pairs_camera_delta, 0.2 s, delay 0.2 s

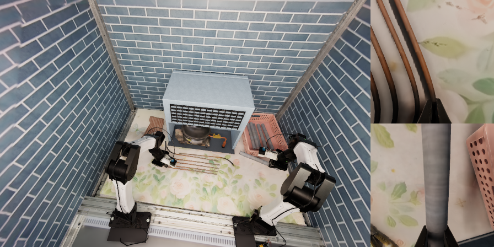R 486 231 838, -15 54 83, 46 -70 55, 18. L -121 264 932, 33 74 59, -49 67 -56, 5. Camera 906, 0 -64 -77

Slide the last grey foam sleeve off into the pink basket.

R: position x=+22 y=-50 z=+4 rotation rx=-1.8 ry=+11.1 rz=+16.3 grip=-4 | L: position x=-1 y=+7 z=+5 rotation rx=+0.1 ry=-0.6 rz=+0.4 grip=-5
